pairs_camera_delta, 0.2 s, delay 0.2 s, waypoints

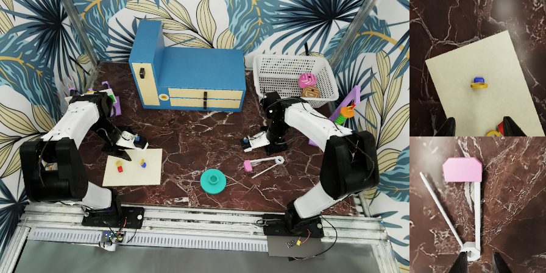R 232 51 876, -2 55 83, -20 -82 54, 23. L -258 57 833, 36 57 73, -29 82 -50, 43. Camera 848, 2 -52 -86

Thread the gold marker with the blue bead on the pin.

R: position x=+0 y=+0 z=+1 rotation rx=-0.3 ry=+15.0 rz=+22.9 grip=+1 | L: position x=+0 y=+1 z=+0 rotation rx=-0.1 ry=-0.5 rz=+0.4 grip=+1
